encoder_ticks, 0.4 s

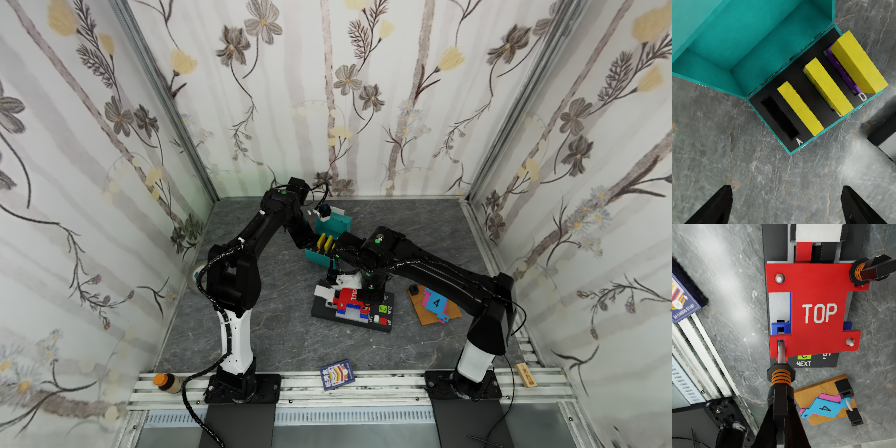R joints 54 102 99 -87 1 -23, 191 -47 193, 0 -3 -100, 97 -23 1, 7. L joints -18 117 108 -65 7 43, 430 149 155, 21 -18 -96, -87 -48 -11, 78. Camera -130 52 908, 63 -1 -78, -2 -100 0
2664,3206,3169,1054,2063,1786,7,1847,3377,3271,1306,2125,2533,78

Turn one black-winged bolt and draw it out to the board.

2665,3206,3171,1056,2060,1787,0,1847,3377,3271,1306,2125,2533,78
